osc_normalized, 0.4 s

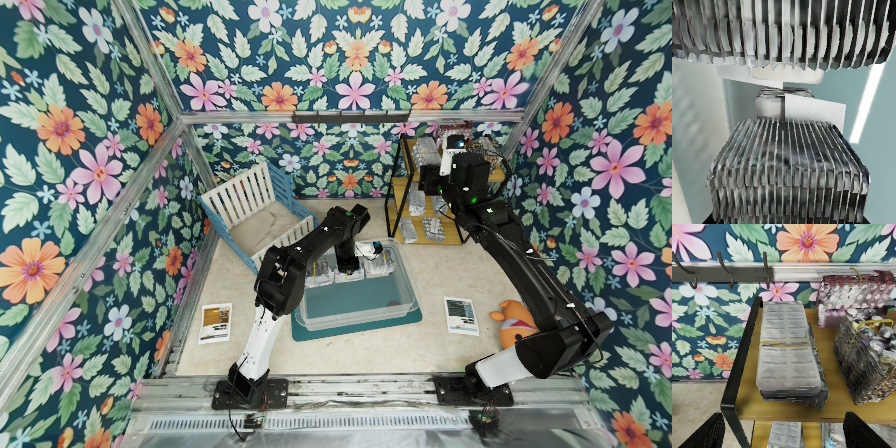R 457 -203 408, 96 0 -28, 0 -100 0, 74. L 357 29 81, 0 -9 -100, -99 -14 1, 56. Camera -120 73 885, 63 -1 -77, -1 -100 0

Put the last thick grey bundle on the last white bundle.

[-0.003, 0.004, -0.007, 0.005, 0.009, 0.003, -0.64, 0.003, -0.003, 0.000, 0.000, 0.000, 0.000, 0.09]
